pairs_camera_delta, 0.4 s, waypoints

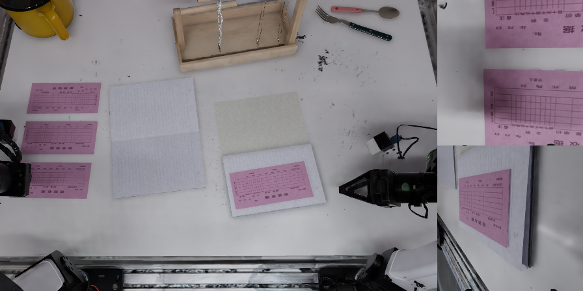R 277 95 809, -81 10 57, 58 20 79, 49. L -438 68 823, -14 5 99, 99 5 14, 49. Camera 852, -1 -35 -94

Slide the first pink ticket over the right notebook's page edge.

R: position x=+0 y=+0 z=+0 grip=+1 | L: position x=+42 y=-19 z=-17 rotation rx=-0.2 ry=+6.5 rz=-7.3 grip=+1
